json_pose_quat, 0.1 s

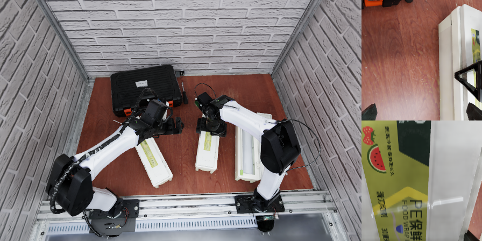R 304 -118 82, 7 -2 -100, -20 -98 1, 88. L 308 58 149, 42 -47 -77, -18 -88 44, 97. Camera -98 44 878, 51 -3 -86, -4 -100 1
{"right": {"position": [0.304, -0.118, 0.082], "rotation": [0.008, 0.994, -0.102, 0.035], "gripper": 0.088}, "left": {"position": [0.308, 0.058, 0.149], "rotation": [0.243, 0.940, -0.036, 0.235], "gripper": 0.097}}

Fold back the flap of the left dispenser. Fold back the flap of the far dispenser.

{"right": {"position": [0.303, -0.118, 0.073], "rotation": [0.006, 0.994, -0.102, 0.031], "gripper": 0.047}}
